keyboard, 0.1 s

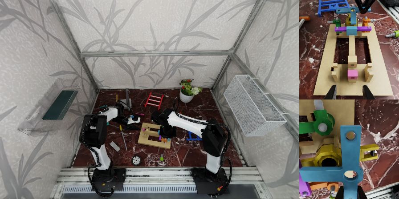R 119 796 327, 18 98 -7, 96 -19 -18, 15. L -87 794 404, 85 51 -14, -18 3 -98, 33. Camera 888, -1 77 64, 100 1 0

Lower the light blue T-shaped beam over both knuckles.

R> d1 r1 x15 L> f1
